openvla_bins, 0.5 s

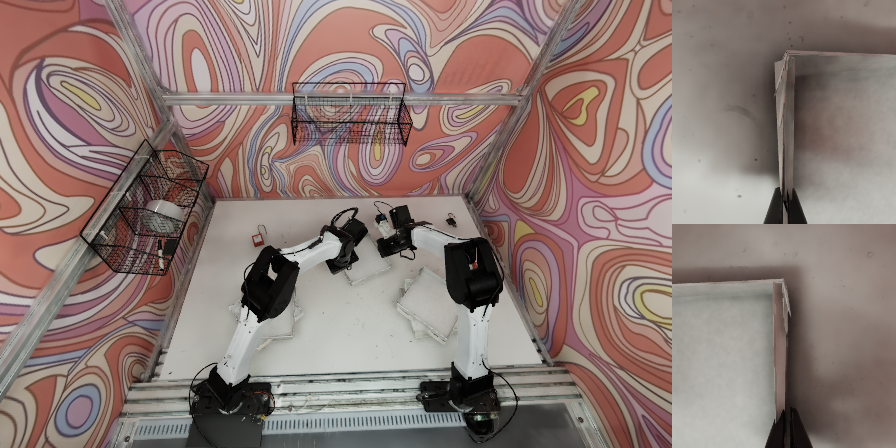R 167 96 1029, -34 31 89, 88 -23 41, 4. L 17 146 981, -1 39 92, 89 -42 18, 4. Camera 871, 1 -64 -77

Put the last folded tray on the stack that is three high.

107 112 88 129 128 123 0 110 113 86 127 123 126 0
